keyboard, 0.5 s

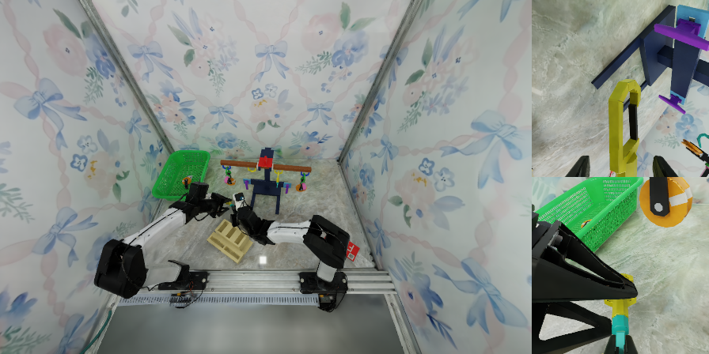R -153 736 404, -59 37 72, 81 23 54, 4. L -188 750 431, 60 67 44, 33 -71 63, 45. Camera 898, 0 78 63, 100 0 0

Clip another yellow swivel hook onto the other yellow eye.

R> w1 k9 e6 j12 x4 L> w1 k1 e1
